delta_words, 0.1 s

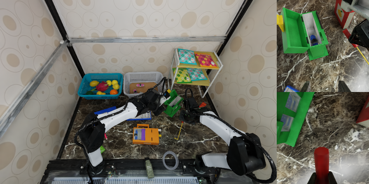R 325 787 408, 5 93 36, 93 10 -36, 16. L 158 674 431, 68 64 35, 47 -1 -88, 37. Camera 875, 0 77 64, 100 0 0

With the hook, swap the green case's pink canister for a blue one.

R left 2 down 38 near 26 tipnear 14 cw 3 tipleft 3 close 16 L tipaway 0 open 1
